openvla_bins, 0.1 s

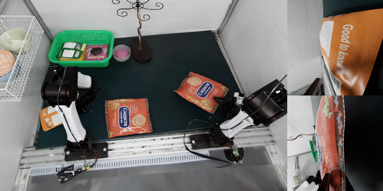R 382 25 862, -56 -45 70, 20 75 63, 20. L -411 94 860, -82 52 24, 43 30 85, 47. Camera 830, -1 -47 -88

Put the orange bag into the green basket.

128 127 127 128 128 129 114 128 128 130 128 128 127 51
